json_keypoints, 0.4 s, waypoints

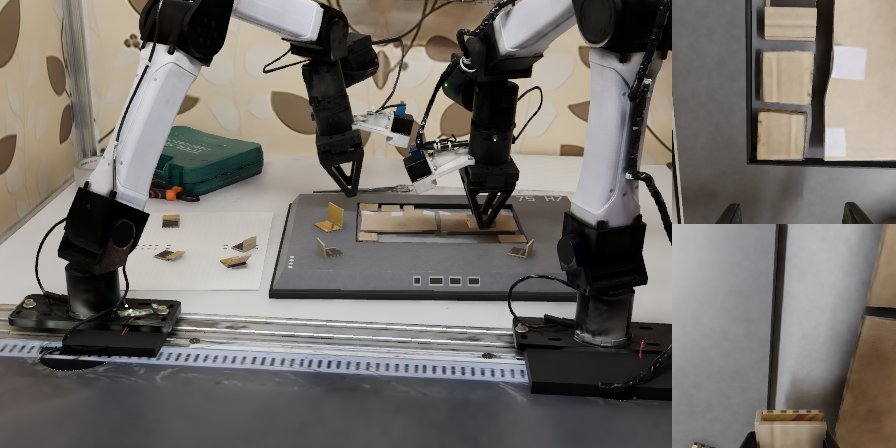R 244 -174 73, 8 4 -100, 99 15 8, 26. L 356 23 77, 3 -22 -97, -99 -12 -1, 49. Camera -973 -93 534, 93 10 -37, 10 -99 0
{"right": {"points": [234.8, -179.3, 192.4, 221.7, -177.8, 71.0, 266.9, -170.9, 74.8]}, "left": {"points": [352.1, 49.5, 193.9, 321.7, 18.9, 76.7, 389.9, 26.8, 77.1]}}

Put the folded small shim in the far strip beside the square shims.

{"right": {"points": [252.8, -181.7, 180.5, 237.8, -177.4, 59.4, 281.8, -174.0, 62.2]}, "left": {"points": [348.1, 121.5, 212.2, 324.7, 88.8, 94.2, 392.3, 96.1, 98.4]}}
